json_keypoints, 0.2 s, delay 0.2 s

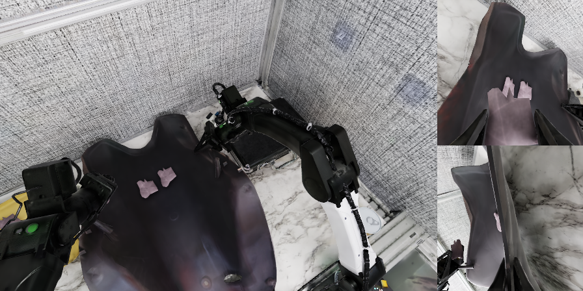R 515 -140 111, 18 80 -57, -39 -47 -79, 8. L 487 133 204, 58 -25 -78, 29 -83 48, 51. Camera 152 -2 752, 46 -27 -85, -51 -86 -1
{"right": {"points": [493.2, -236.8, 179.4, 520.4, -133.8, 122.4, 509.6, -146.9, 100.5]}, "left": {"points": [417.4, 162.1, 296.9, 497.2, 103.1, 220.6, 476.6, 162.3, 186.6]}}

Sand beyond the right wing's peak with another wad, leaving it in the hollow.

{"right": {"points": [493.1, -236.7, 179.4, 519.1, -135.4, 119.6, 510.8, -145.4, 102.8]}, "left": {"points": [398.7, 122.8, 301.4, 472.4, 76.7, 217.2, 461.1, 99.5, 200.4]}}
